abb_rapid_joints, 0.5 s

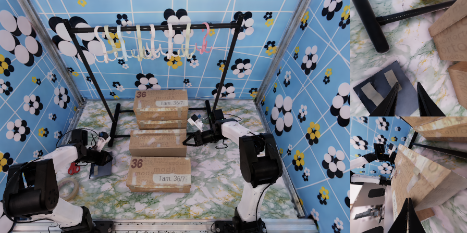R joints 10 108 70 -39 -66 -11, 335 -94 137, -6 91 -41, 45 -34 -82, 0. L joints 10 88 43 -25 23 25, 307 291 45, 35 -34 -87, -37 -91 20, 35. Camera -118 -51 879, 64 1 -77, 0 -100 -1
T_ROB_R: MoveAbsJ [9.7,107.7,69.8,-38.8,-65.6,-11.5], vmax, fine, tool0;
T_ROB_R: g_MoveTo 0.0;
T_ROB_L: MoveAbsJ [10.0,88.1,42.9,-25.5,23.4,24.8], vmax, fine, tool0;
T_ROB_L: g_MoveTo 34.9;

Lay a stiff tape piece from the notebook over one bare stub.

T_ROB_R: MoveAbsJ [9.9,107.1,67.8,-35.7,-62.2,-10.5], vmax, fine, tool0;
T_ROB_L: MoveAbsJ [5.2,82.9,37.6,-17.0,7.8,5.5], vmax, fine, tool0;
T_ROB_L: g_MoveTo 36.0;
